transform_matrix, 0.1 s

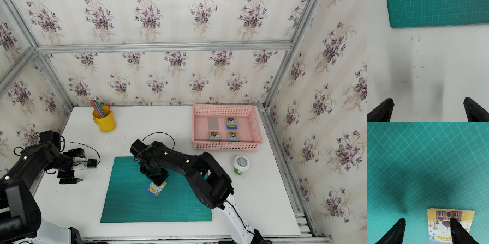R 284 51 24, 8 9 -99, -62 -77 -12, 56. L 302 357 82, 26 -18 -95, -96 -1 -27, 87. Camera -115 -77 881, 64 0 -76, -1 -100 0
right matrix: 0.777 -0.625 0.077 0.284 -0.629 -0.772 0.092 0.051 0.002 -0.119 -0.993 0.024; gripper: 0.056
left matrix: -0.041 -0.963 0.265 0.302 -0.985 -0.006 -0.175 0.357 0.170 -0.268 -0.948 0.082; gripper: 0.087

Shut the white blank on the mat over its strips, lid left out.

right matrix: 0.775 -0.628 0.067 0.283 -0.631 -0.771 0.082 0.049 0.000 -0.106 -0.994 0.020
left matrix: -0.050 -0.947 0.317 0.316 -0.991 0.008 -0.133 0.366 0.124 -0.320 -0.939 0.092
